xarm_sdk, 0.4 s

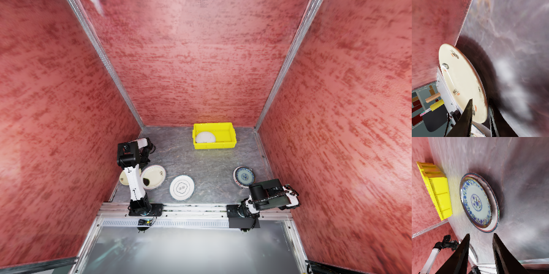R 131 -409 81, 67 35 -65, -60 -25 -76, 32. L 275 452 20, -52 45 -72, 53 -49 -69, 25. Camera -129 -65 924, 63 0 -78, 1 -100 1
right.set_servo_cartesian([131.4, -408.6, 81.2, -130.8, 2.3, -64.7])
right.set_gripper_position(295)
left.set_servo_cartesian([275.2, 451.6, 20.3, -136.1, 0.8, 48.3])
left.set_gripper_position(235)

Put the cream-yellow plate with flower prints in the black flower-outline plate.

right.set_servo_cartesian([126.4, -407.7, 82.7, -132.2, 2.5, -63.2])
right.set_gripper_position(297)
left.set_servo_cartesian([271.1, 458.5, 12.4, -136.3, 0.1, 48.1])
left.set_gripper_position(225)
